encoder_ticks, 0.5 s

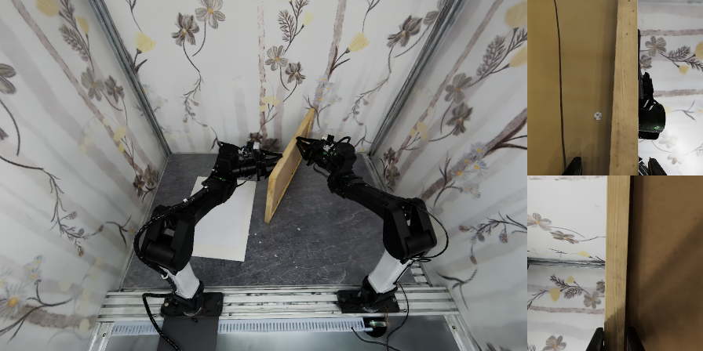R joints 16 101 68 39 -27 93, 489 -80 331, 73 68 9, 6 6 -100, 13. L joints -21 97 68 30 52 -92, 392 6 323, 27 -96 -1, 2 -1 100, 45. Camera -137 74 880, 64 -2 -77, -2 -100 1
2232,3193,2827,2488,1742,3108,13,1813,3151,2820,2387,2641,1000,45

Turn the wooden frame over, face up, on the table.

2234,3196,2826,2477,1740,3099,0,1814,3148,2814,2399,2645,995,45
